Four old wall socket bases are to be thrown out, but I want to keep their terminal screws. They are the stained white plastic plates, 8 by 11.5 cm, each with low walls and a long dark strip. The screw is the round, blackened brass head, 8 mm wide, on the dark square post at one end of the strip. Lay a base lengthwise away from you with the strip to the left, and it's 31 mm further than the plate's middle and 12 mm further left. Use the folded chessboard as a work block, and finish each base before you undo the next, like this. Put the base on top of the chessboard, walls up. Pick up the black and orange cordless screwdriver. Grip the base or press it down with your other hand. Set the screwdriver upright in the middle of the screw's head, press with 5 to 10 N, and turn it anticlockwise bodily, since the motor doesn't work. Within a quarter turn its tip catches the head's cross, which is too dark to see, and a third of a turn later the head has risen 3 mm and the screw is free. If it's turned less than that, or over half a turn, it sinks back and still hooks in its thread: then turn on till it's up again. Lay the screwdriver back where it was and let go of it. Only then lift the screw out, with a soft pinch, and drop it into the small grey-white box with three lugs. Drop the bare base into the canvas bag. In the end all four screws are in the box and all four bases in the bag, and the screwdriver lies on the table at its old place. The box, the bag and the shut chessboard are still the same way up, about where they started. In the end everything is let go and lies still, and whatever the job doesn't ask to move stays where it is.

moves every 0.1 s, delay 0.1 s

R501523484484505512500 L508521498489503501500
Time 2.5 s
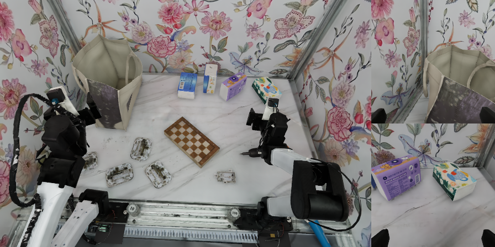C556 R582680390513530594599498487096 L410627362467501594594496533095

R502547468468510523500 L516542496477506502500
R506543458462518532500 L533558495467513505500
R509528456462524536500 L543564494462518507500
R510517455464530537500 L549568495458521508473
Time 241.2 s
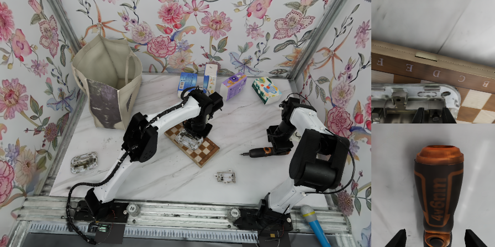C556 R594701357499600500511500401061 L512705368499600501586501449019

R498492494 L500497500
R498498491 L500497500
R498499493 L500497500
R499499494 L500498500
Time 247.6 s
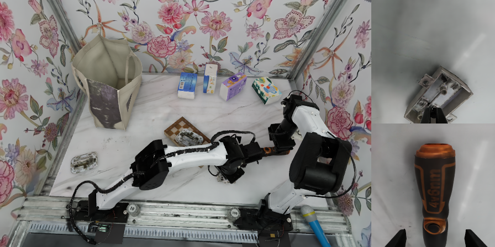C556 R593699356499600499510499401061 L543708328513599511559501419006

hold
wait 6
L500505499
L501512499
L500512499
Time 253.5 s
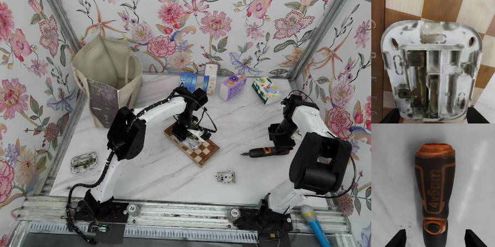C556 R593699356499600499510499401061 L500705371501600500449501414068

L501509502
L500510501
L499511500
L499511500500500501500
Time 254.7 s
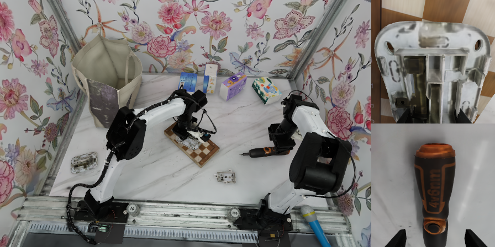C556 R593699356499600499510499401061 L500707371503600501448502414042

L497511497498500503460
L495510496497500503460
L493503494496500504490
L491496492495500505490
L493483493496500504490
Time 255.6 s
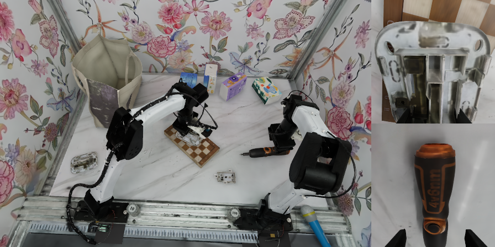C556 R593699356499600499510499401061 L501697372504600502448503414042

L496498497498500503490
L496501497498500502490
L497502499
L498502499
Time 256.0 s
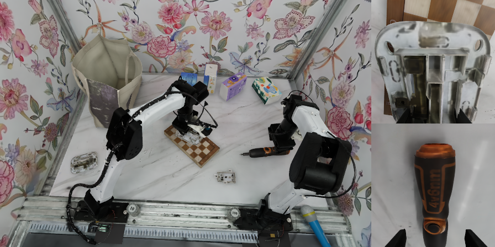C556 R593699356499600499510499401061 L500696371503600501448502414042

L498502499
L498502500
L498502500
hold
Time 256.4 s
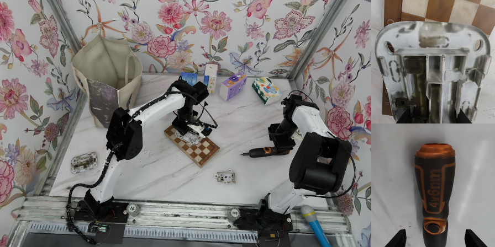C556 R593699356499600499510499401061 L500696371502600500448501414042

L500502501
hold
L500502501
L500502500
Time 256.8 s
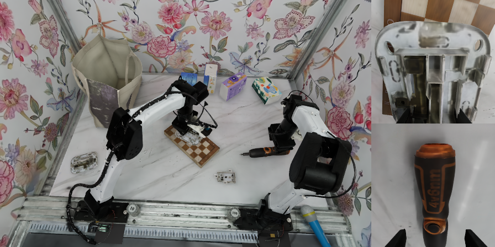C556 R593699356499600499510499401061 L500696371502600500448501414042

hold
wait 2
L493491503503492500490
L487481506505485500490
L476459509510476498490
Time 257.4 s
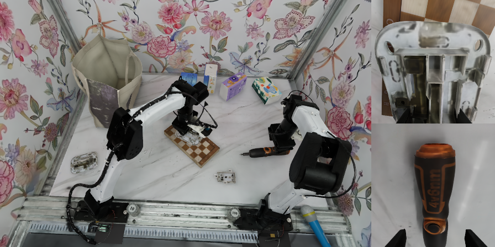C556 R593699356499600499510499401061 L500696371501600501451501413042

L466437512515469495490
L458415515519464491490
L456406516522461488490
L455410518521459486490
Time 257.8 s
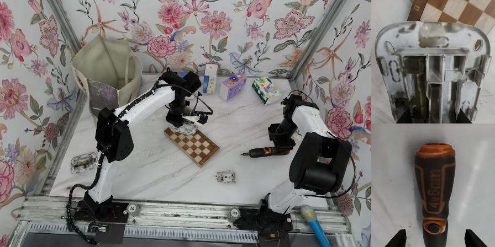C556 R593699356499600499510499401061 L490677376505599516479517404042

L455416520521458484490
L452420525521456480490
L449422526521454478490
L446421530522453474490
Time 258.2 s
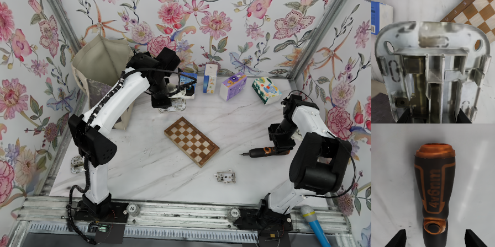C556 R593699356499600499510499401061 L476655385511593536522533408042

L444422533524453472490
L440426535525454470490
L439427538527455468490
L437429542529457466490
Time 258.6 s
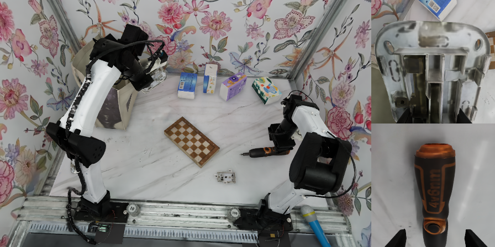C556 R593699356499600499510499401061 L460640394510584553563536431042

L436429544532459465490
L434435543533462466490
L433438541533465468490
L433462538526470473490
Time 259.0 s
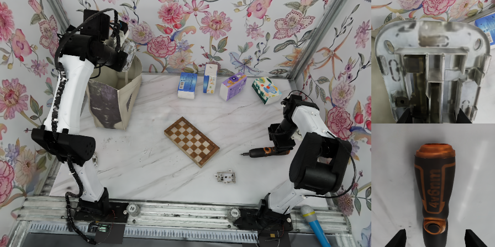C556 R593699356499600499510499401061 L434626410502568573595521478042

L434482537520473478490
L455511534508482484490
L474529534500489489490
L491532531497495493490
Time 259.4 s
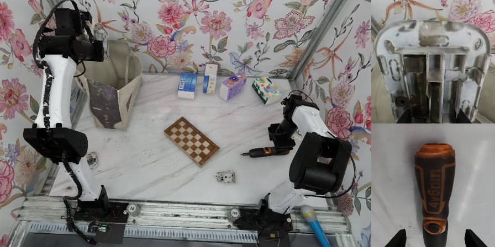C556 R593699356499600499510499401061 L415630418494565576600505503042

L499527525498498495490
L500504515503498497490
L500486508507498499490
L499481506508498499527
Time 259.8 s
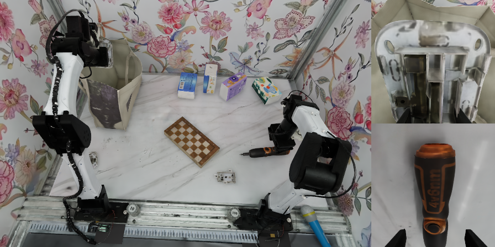C556 R593699356499600499510499401061 L415642423496572569600503504042

L499481506508498499527
L499481506508499500525
L499483506508499500500
L499485505507499500500
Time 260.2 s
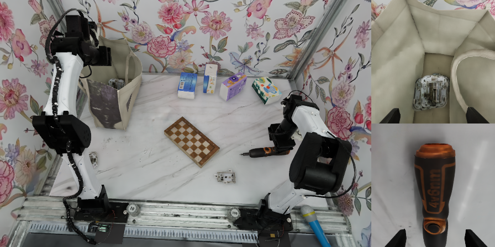C556 R593699356499600499510499401061 L415641424495571571600502504068

L499486504506499500500
L499489501504499500500
L499492499
L500493498
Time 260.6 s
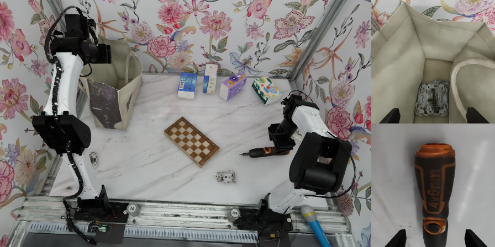C556 R593699356499600499510499401061 L415639425495568573600501505068

L500494497
L500496497
L500498498
hold
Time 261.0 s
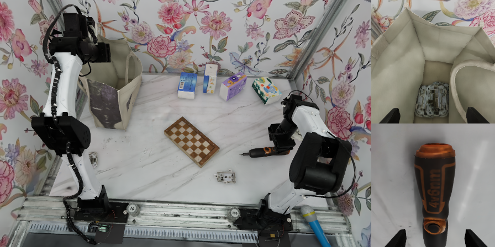C556 R593699356499600499510499401061 L415637425495566575600501505068

L500503500
L500503500
L500503500
L500504500
L500503500
L500503500
L500503500
L500503500
L497505482494493497500
L494507464490485495500
L494502438488478493500
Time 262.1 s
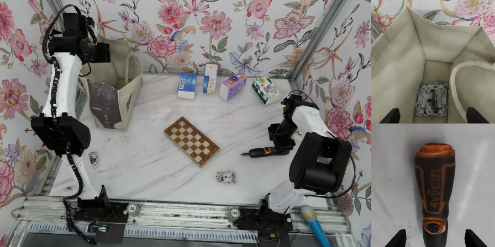C556 R593699356499600499510499401061 L415637423494568573600500508068

L495494418488473492500
L496491406489470491500
L495494404490468490500
L492512407488466488500
